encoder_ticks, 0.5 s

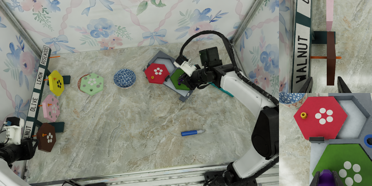R joints 10 102 77 -32 -23 -30, 431 -168 136, 42 46 -78, 72 -69 -2, 19. L joints 59 70 57 -62 29 53, 195 464 165, 53 -6 -85, -1 -100 7, 38. Camera 3 52 853, 47 -2 -88, -9 -100 -2
2161,3211,2921,1689,1788,1708,19,2721,2841,2697,1340,2377,2655,38

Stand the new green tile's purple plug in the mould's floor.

2161,3211,2921,1689,1788,1708,0,2645,2747,2696,1265,2433,2482,46
